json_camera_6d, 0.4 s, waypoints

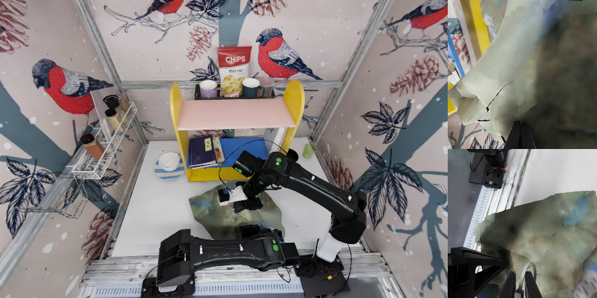R 47 214 651, -44 74 50, -31 -65 69, 7. L 75 310 692, -20 -2 98, 7 100 4, 0. Camera 890, 0 -67 -74
{"right": {"position": [0.047, 0.214, 0.651], "rotation": [-0.842, -0.153, -0.517, -0.307, -0.652, 0.693], "gripper": 0.007}, "left": {"position": [0.075, 0.310, 0.692], "rotation": [0.976, -0.076, 0.202, 0.069, 0.997, 0.040], "gripper": 0.000}}

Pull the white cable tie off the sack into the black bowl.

{"right": {"position": [0.047, 0.212, 0.652], "rotation": [-0.836, -0.149, -0.528, -0.312, -0.662, 0.681], "gripper": 0.000}, "left": {"position": [0.073, 0.337, 0.705], "rotation": [0.970, -0.065, 0.234, 0.078, 0.996, -0.045], "gripper": 0.000}}
